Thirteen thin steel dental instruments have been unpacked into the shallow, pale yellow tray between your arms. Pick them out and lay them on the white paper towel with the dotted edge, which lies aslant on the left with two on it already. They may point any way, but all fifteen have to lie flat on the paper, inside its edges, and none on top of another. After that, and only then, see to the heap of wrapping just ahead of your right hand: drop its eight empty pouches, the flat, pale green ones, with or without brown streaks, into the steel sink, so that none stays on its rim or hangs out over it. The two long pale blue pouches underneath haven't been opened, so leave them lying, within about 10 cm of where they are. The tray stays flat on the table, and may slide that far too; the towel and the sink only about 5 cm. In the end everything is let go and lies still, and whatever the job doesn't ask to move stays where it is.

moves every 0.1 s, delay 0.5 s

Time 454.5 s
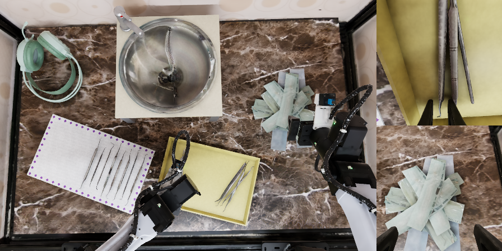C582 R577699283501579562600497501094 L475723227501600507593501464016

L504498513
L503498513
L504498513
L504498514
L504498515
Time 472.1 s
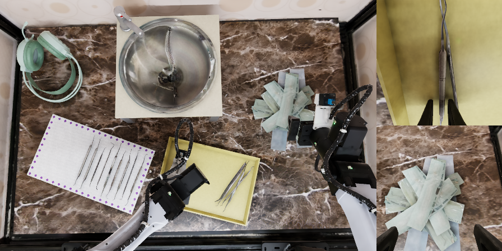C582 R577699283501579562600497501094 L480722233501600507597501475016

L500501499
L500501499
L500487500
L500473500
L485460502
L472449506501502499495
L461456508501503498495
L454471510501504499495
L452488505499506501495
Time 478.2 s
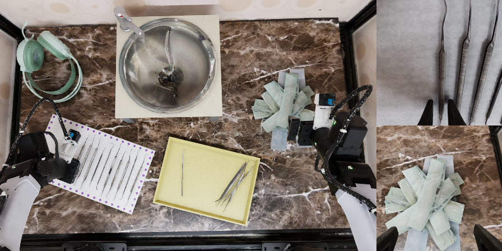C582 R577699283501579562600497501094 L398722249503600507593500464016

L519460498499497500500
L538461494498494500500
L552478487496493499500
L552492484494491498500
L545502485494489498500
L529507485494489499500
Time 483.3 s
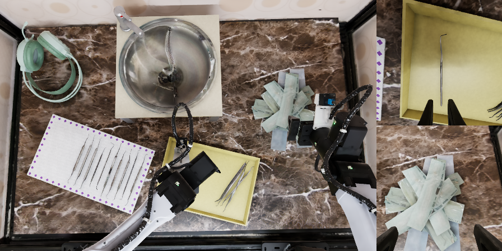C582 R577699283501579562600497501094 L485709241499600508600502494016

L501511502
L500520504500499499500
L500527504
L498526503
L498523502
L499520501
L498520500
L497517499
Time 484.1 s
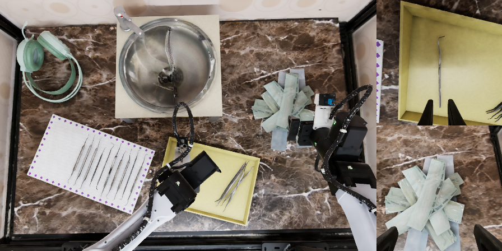C582 R577699283501579562600497501094 L486712241500600508600501494016

L497516499
L497514499
L496515499
L495516498
L495516498
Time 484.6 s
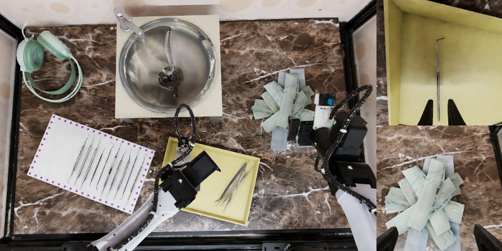C582 R577699283501579562600497501094 L486717242500600509600501494016

L495516498
L496514498
L496512498
L495510498
L495509498
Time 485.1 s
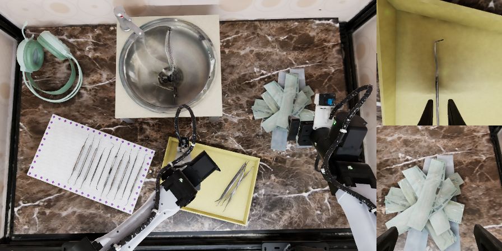C582 R577699283501579562600497501094 L487720242500600509600500494016

L494509497
L495507498
L497504499
hold
hold
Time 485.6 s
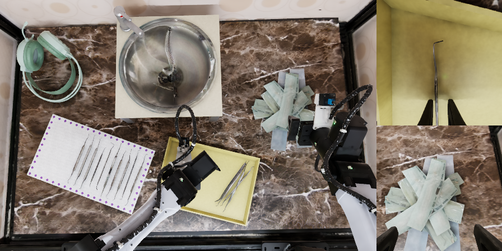C582 R577699283501579562600497501094 L487721242500600509600500494016

hold
hold
hold
hold
L499501500500500501484
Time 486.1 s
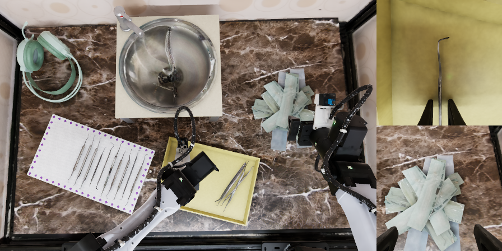C582 R577699283501579562600497501094 L486723241500600508600501495016

L499501500500500501484
L498501500
L498501499
hold
hold
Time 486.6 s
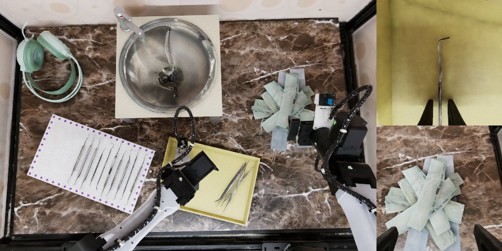C582 R577699283501579562600497501094 L486723242500600508600500495004

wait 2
L500486500
L500471500
L490454502500502500498
L484438505501503498498
L471444506502505497498
L464455507503506496498
L460472504502507497498
L471485499500507498498
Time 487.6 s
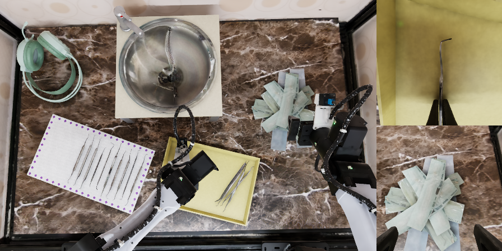C582 R577699283501579562600497501094 L485721241497600506600503495003

L473488499500507498498
L472486503502508496498
L466485504503508495498
L477484506504506494498
L479485505504508494498
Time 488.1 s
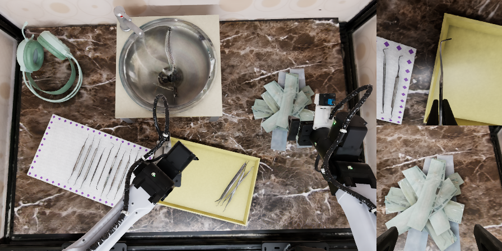C582 R577699283501579562600497501094 L469710245496600506600504493003

L477487504504509494498
L469488503504509494498
L478486505504507494498
L480486507505508494498
L478487508505509494498
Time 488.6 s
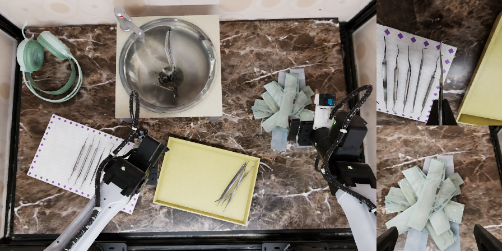C582 R577699283501579562600497501094 L455710246495600504599506489003

L470489508505509494498
L478488508505507495498
L480488509506509495498
L478488509506510495498
L469488510506509495498
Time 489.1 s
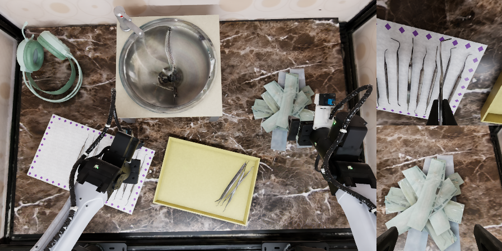C582 R577699283501579562600497501094 L441710247496600503599504484003

L478488509506507496498
L479488511506509496498
L477488513507510496498
L468488515507509496498
L476488516507508497498
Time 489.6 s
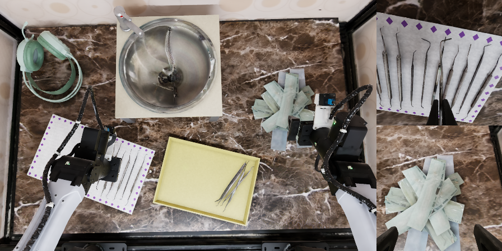C582 R577699283501579562600497501094 L426710249498600501598503481003

L477488518507509497498
L474488519507510497498
L466488520507509497498
L475488517507507498498
L480497517507509498498
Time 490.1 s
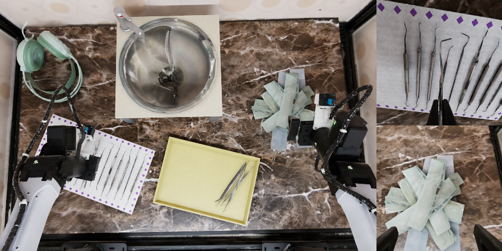C582 R577699283501579562600497501094 L412711249499600501597502478003

L484504516507509498498
L482508518507508498498
L482507518508507498498
L491505518509506498498
L497504517509505498498
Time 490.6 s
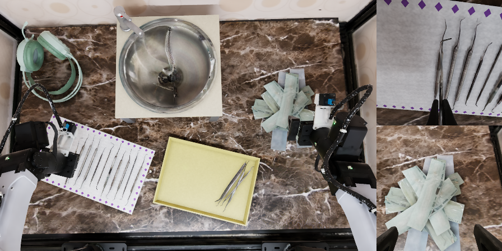C582 R577699283501579562600497501094 L400711251500600501596500472003

L502503515508504498498
L504504512507503498498
L504503510506502498498
L503502510506502498498
L503502511506501498498
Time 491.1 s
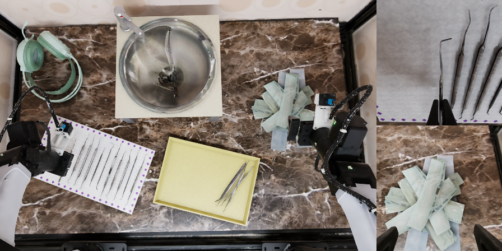C582 R577699283501579562600497501094 L393718253501600501594500466003

L503502511506501498498
L503499510506501498498
L503499509505501498498
L504498507504501498498
L504498507504501498498
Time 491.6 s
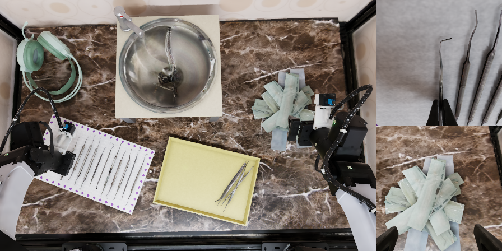C582 R577699283501579562600497501094 L393722254501600501594500465003

L504498506504501498498
L503498507504501498498
L503498506503501498498
L503497504503501499498
L502497503
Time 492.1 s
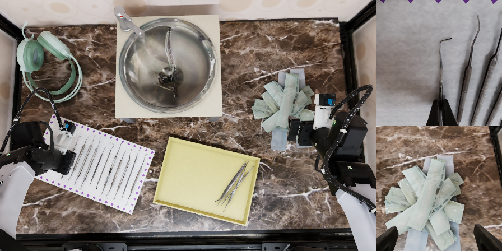C582 R577699283501579562600497501094 L393723254501600503594500465003

L502497502
L501496501
L500496501
L500496501
L500496501
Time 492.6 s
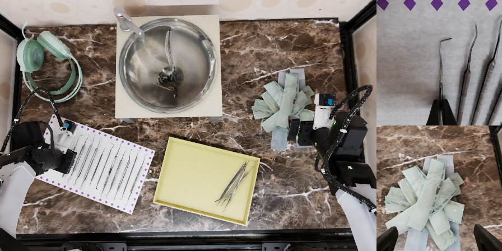C582 R577699283501579562600497501094 L394723256502600506593500464003

L500496501
L499496500
L499497500
hold
hold
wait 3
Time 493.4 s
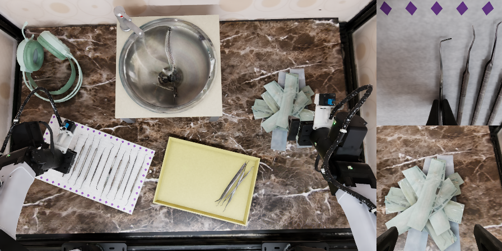C582 R577699283501579562600497501094 L394722256502600507593500464003

hold
L500500500500500500514
L500500500500500500507
hold
hold
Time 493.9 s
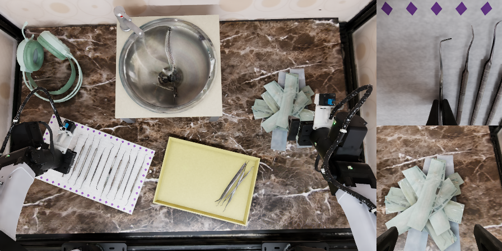C582 R577699283501579562600497501094 L394722256503600507593500464003

hold
hold
hold
hold
hold
L500485500
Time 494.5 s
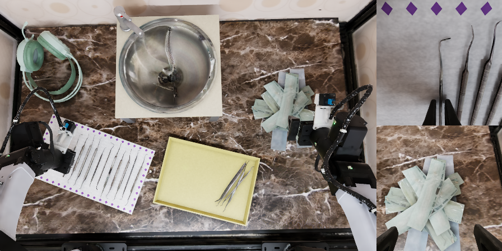C582 R577699283501579562600497501094 L394722256503600507593500464009

L501470500
L517459498500503500500
L531454496501505500500
L544469491500506500500
L547485487498504499500
L544498485497502499500
L529504486496499499500
L529503489497499500500
L532501491499499501500
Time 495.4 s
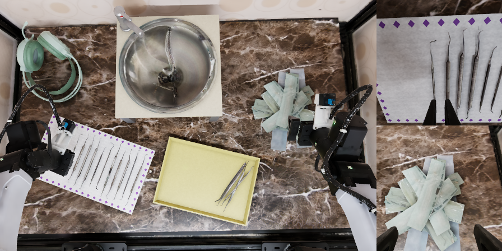C582 R577699283501579562600497501094 L402709255503600509591502458009

L540501489499500501500
L529501492
L527502493500498501500
L529502492499498501500
L538502490500500501500
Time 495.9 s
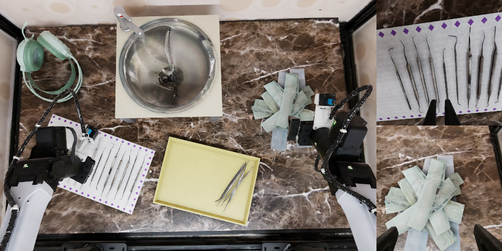C582 R577699283501579562600497501094 L417708250504600507588500452009

L529501494
L528502493500498501500
L530502494500498501500
L538502492500499501500
L528502495
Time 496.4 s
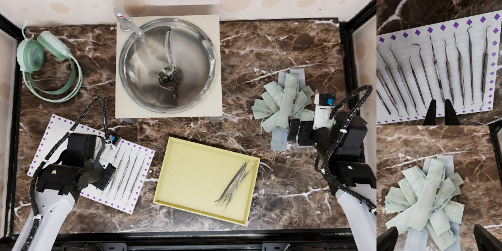C582 R577699283501579562600497501094 L432708246505600506584499446009

L528502497501498501500
L531502498501498502500
L540502497501500502500
L532501501
L530500503502498501500
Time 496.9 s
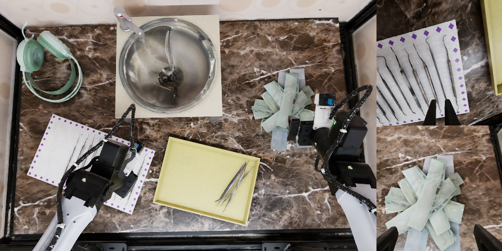C582 R577699283501579562600497501094 L447708241506600505581498441009

L533500502502498501500
L542501500502500501500
L533502501
L532502501502498501500
L534501500502498501500
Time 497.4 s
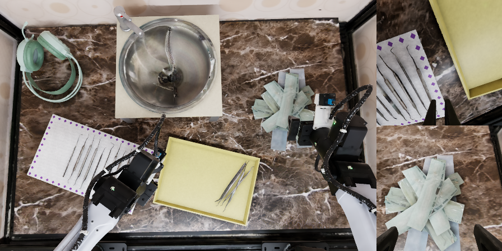C582 R577699283501579562600497501094 L458708236505600504579498438009

L543501499502500501500
L534502499
L531503499501499502500
L533503498501499502500
L541502497502500502500
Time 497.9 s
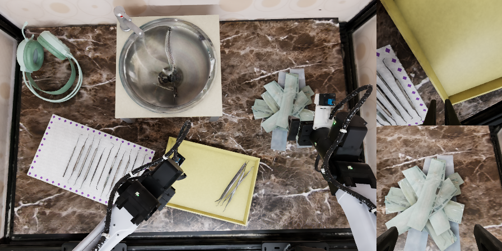C582 R577699283501579562600497501094 L472708234505600504576499435009

L532503497
L531503497501500502500
L532504497501500503500
L541504497502501503500
L532505495
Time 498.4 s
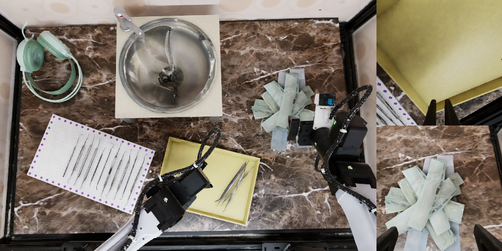C582 R577699283501579562600497501094 L487708230507600504572498430009

L530505495501500503500
L528505497501499503500
L532505497501500502500
L530506495
L519506497501500503500
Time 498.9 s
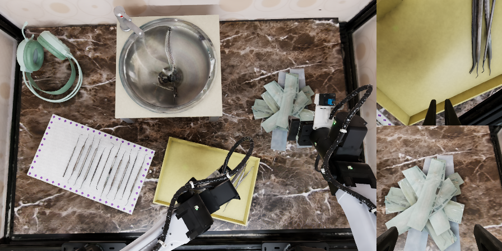C582 R577699283501579562600497501094 L502708226507600504568498426009

L515506499501499503500
L513506500501499503500
L513506499501499503500
L513507499501499503500
L511507499501499503500
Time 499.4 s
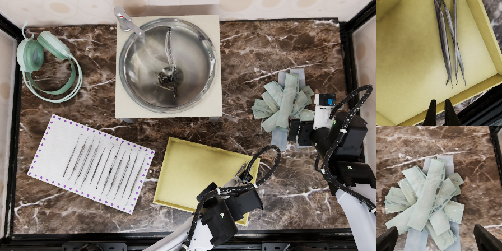C582 R577699283501579562600497501094 L513707224508600504565498424009

L510507500502499503500
L510507500502499503500
L510507500502499502500
L508507501
L504508502501498502500
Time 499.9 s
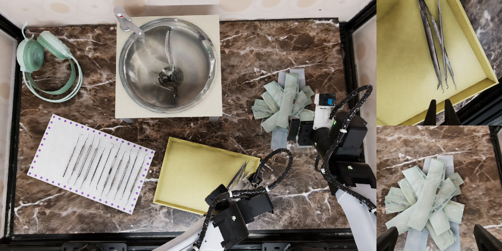C582 R577699283501579562600497501094 L518707223507600504565498424009

L503507503501498503500
L503507503501498502500
L503507503502498502500
L503508502502498502500
L503506502
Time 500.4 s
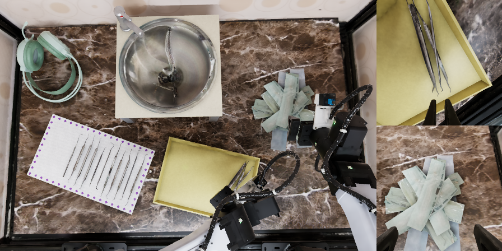C582 R577699283501579562600497501094 L520707222507600504564498423009

L503504502
L502500502
L501499502
hold
hold
